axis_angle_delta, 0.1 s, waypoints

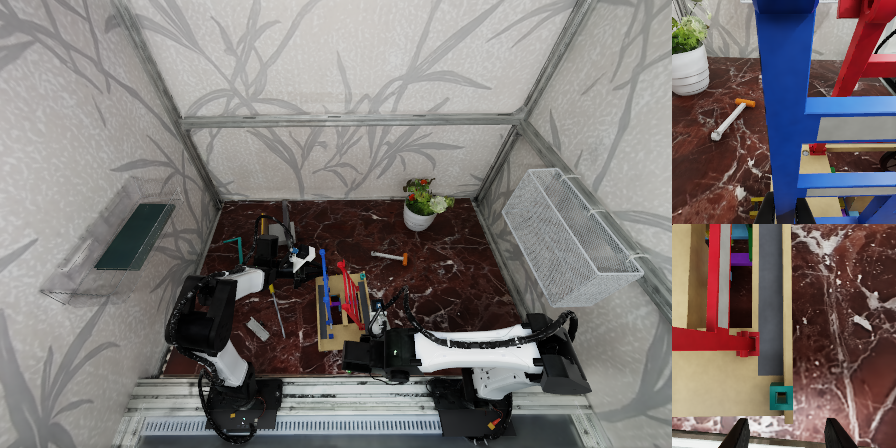R 108 -52 121, 50 3 -87, 8 -100 1, 43. L 312 96 142, 8 -97 -21, -100 -8 0, 10. Camera -119 46 888, 64 1 -77, 0 -100 -1

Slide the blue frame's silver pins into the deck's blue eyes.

right position: 0.5 0.3 -0.8; rotation: 0.93 0.36 -0.05 1.0; gripper: 4.4
left position: 0.0 0.0 0.0; rotation: -0.99 0.02 0.11 0.3; gripper: 0.0
